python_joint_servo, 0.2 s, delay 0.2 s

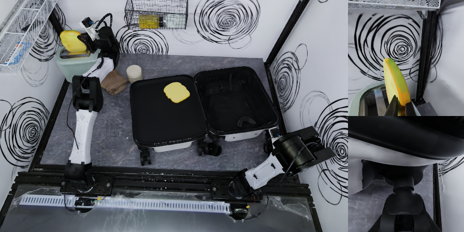R joints -66 97 21 20 -56 -74, 232 -492 36, 89 4 -46, 22 -91 36, 42. L joints -5 155 134 32 -76 10, 633 418 238, 31 95 4, 95 -32 0, 10. Camera -176 -43 894, 51 0 -86, 3 -100 2
right.servo_j([-1.159, 1.695, 0.370, 0.357, -0.985, -1.296])
right.gripper.move(0.042)
left.servo_j([-0.083, 2.701, 2.342, 0.551, -1.329, 0.181])
left.gripper.move(0.010)

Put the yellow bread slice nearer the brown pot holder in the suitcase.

right.servo_j([-1.159, 1.694, 0.362, 0.337, -0.998, -1.310])
right.gripper.move(0.036)
left.servo_j([-0.082, 2.704, 2.407, 0.454, -1.329, 0.173])
left.gripper.move(0.007)
